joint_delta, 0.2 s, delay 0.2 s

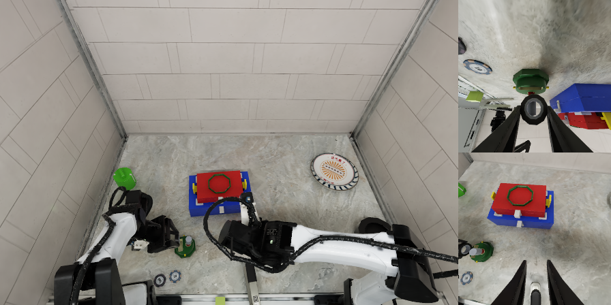R joints 74 91 70 -45 40 55, 202 7 172, 70 12 -71, 17 -98 0, 29. L joints 9 71 37 -54 32 -92, 191 238 74, 10 -53 -84, 99 16 2, 40. Camera -122 66 886, 65 -1 -76, -1 -100 1

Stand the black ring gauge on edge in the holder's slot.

R500500500500500500499 L497493489499511486490
